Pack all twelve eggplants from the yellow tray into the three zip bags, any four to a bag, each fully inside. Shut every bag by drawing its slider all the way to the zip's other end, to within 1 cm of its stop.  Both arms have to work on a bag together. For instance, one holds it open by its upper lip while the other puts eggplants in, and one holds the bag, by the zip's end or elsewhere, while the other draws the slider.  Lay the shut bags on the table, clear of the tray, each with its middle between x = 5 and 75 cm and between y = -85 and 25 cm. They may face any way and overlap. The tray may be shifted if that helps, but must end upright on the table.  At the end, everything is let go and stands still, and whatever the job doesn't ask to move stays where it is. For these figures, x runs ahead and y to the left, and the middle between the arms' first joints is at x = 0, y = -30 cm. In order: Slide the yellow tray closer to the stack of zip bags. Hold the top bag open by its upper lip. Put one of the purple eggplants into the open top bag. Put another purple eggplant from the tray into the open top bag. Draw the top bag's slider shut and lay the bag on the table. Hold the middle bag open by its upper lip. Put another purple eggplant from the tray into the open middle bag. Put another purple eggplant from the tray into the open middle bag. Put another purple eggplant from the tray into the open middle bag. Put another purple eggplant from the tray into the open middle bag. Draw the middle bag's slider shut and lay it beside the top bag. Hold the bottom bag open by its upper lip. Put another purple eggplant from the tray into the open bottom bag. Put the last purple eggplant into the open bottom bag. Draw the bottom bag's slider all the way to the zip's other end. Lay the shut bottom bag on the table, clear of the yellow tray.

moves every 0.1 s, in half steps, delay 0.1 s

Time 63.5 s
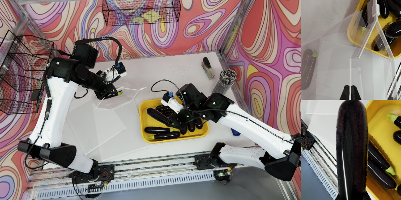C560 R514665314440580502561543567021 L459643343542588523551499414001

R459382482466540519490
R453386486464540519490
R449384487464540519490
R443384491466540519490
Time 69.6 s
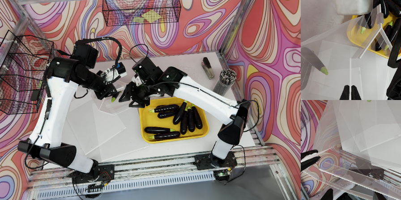C560 R468647330425566494566575494050 L459643343542588523551498414001

R540470473502494498500
R565462466512482503500
R582456463521472508500
R586488475527464510500
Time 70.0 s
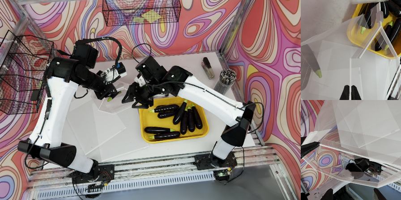C560 R473643327425566492566575497050 L459643343542588523551498414001

R582526483531458509500
R571562490530456505500
R563570493532454503500
R543548496528462506500
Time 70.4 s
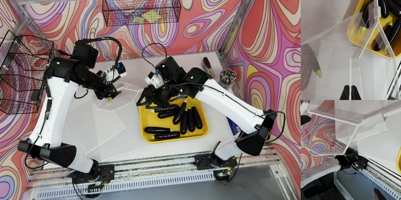C560 R488646325425565488563576515050 L459643343542588523551498414001

R543542496529460509500
R547546494529460509500
R541542494526466506500
R545550494526464506500
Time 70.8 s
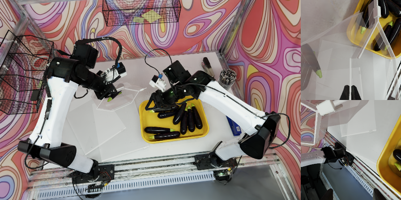C560 R496655326426565484558574533050 L459643343542588523551498414001

R549554492528460506500
R541546490522466506500
R545550490524464504500
R547554488526460506500
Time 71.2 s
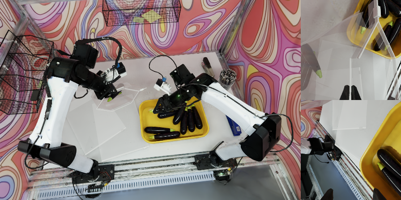C560 R503663327428567482553570548050 L459643343542588523551498414001

R537544487520466506500
R543550488522464504500
R543552488524460504500
R552566484524458504500
